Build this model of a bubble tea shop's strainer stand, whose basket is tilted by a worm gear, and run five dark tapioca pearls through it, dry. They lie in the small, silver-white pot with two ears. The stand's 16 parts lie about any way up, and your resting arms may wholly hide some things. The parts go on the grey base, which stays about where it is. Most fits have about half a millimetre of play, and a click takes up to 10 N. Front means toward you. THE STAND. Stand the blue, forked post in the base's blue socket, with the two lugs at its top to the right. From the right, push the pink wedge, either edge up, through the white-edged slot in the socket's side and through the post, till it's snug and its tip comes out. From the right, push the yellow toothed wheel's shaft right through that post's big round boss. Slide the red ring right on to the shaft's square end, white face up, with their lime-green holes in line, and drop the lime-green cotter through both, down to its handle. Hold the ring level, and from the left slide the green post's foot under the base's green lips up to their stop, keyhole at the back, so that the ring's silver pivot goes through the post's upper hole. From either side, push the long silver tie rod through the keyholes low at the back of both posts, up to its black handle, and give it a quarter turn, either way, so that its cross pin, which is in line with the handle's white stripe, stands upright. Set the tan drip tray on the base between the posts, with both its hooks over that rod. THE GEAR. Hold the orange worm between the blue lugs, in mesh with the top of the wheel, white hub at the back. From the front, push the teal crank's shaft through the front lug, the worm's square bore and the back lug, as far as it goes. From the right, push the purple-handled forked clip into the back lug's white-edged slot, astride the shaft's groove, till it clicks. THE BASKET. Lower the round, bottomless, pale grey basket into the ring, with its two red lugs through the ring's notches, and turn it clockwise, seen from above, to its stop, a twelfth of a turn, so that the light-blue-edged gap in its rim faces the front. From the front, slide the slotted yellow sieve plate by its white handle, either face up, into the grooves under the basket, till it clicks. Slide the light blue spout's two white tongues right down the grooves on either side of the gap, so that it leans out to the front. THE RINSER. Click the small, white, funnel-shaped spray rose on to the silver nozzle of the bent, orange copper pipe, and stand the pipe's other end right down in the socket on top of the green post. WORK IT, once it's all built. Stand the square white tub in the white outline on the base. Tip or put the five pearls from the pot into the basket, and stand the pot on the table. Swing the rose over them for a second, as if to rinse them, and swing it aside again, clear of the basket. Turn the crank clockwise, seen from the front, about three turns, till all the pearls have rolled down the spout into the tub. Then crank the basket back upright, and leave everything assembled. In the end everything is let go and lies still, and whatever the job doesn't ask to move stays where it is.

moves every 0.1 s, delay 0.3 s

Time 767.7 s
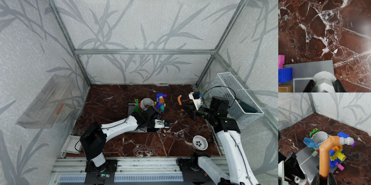C550 R566643344429536560568516571012 L538688330560579513488525404027

R479492500496491513490 L498449519515504497490
R475490498495489515490 L498442522517504497490
R481494499496491512490 L498449519515503497490
R482496497495491511490 L496449517515503497490
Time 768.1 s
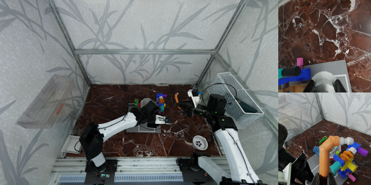C550 R560638345421527555561525575012 L539678335562576519484536408027

R480495496495490510490 L493449515516503498490
R476495494494488511490 L491442518518504498490
R482498496495491508490 L493449515515503497490
R483497494494491509490 L490447514516503498490
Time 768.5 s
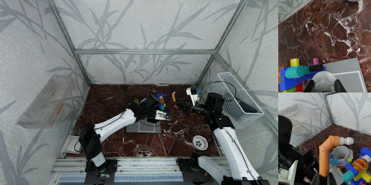C550 R554635344414520547551534579012 L539667340563573525480547414027

R482496492494490509490 L488447512516503499490
R478496490493487510490 L486440513518503499490
R483499493494490508490 L488450511515502498490
R486501495494492506490 L485451509515502499490
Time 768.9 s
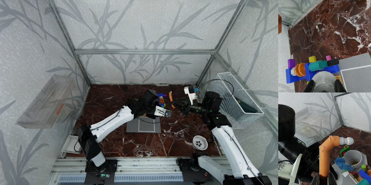C550 R550632343410515540543540581012 L538657343564570531477556421027

R487502495495493505490 L483451508516502500490
R486503494494492504490 L480442510518502500490
R489506496495494503490 L484451508515501499490
R493507498496496502490 L482452506516501500490
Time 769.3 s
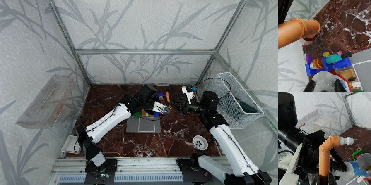C550 R544629340405509530531547583012 L535645346565567537472566430027

R496507500498498501490 L479453504516502501490
R497508500 L477446505518502502490
R497508500 L475440505521502501490
R497508500 L475442504521503502490
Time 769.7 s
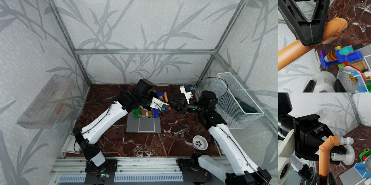C550 R542628339404507526526550583012 L531634348565562544469574440027

R497507500 L476452503519503503490
R498504501 L481454503518504502490
R499502501 L487458504517505502490
L499467507514505500490
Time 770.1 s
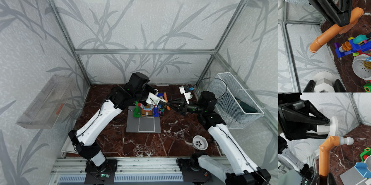C550 R542629338403507525525551582012 L526621349565556551466582453027

L509477511510505498490
L522497516503506498490
L531508519499506497490
L526505515499505496490
